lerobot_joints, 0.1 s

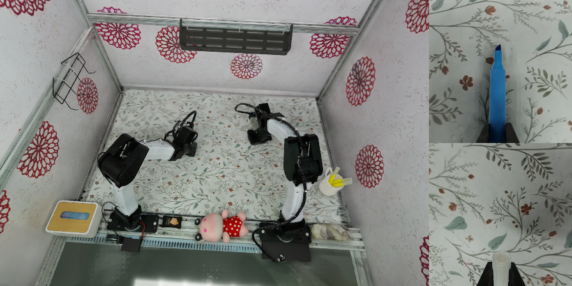R joints 13 113 80 -45 -6 -3, 402 -188 59, 21 16 -96, 31 -95 -8, 14. L joints -32 105 50 0 -13 -16, 374 120 31, 60 -11 -79, -19 -98 -2, 14. Camera -193 -28 983, 53 3 -85, 6 -100 1
{"right_j1.pos": 13.0, "right_j2.pos": 112.6, "right_j3.pos": 79.5, "right_j4.pos": -44.5, "right_j5.pos": -6.4, "right_j6.pos": -2.7, "right_grip.pos": 15, "left_j1.pos": -31.6, "left_j2.pos": 105.0, "left_j3.pos": 49.8, "left_j4.pos": 0.4, "left_j5.pos": -13.4, "left_j6.pos": -16.4, "left_grip.pos": 15}

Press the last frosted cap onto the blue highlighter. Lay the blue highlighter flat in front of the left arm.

{"right_j1.pos": 18.9, "right_j2.pos": 100.9, "right_j3.pos": 59.9, "right_j4.pos": -9.4, "right_j5.pos": -5.3, "right_j6.pos": 28.6, "right_grip.pos": 0, "left_j1.pos": -31.4, "left_j2.pos": 99.3, "left_j3.pos": 51.7, "left_j4.pos": -4.9, "left_j5.pos": -8.9, "left_j6.pos": -11.1, "left_grip.pos": 0}
